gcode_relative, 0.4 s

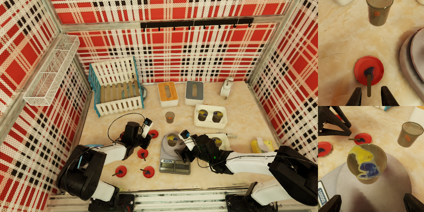R 250 -22 80, 56 61 -56, 74 -67 1, 83. L 320 153 57, 61 -44 -65, -59 -81 0, 25. Camera -128 67 885, 62 3 -79, 1 -100 -3

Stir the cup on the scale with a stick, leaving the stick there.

T1 G91 G1 X-0.4 Y-0.3 Z-1.0 A-0.3 B0.2 C0.0 S84.0
T2 G91 G1 X0.7 Y0.3 Z0.3 A0.0 B-0.1 C0.1 S23.5
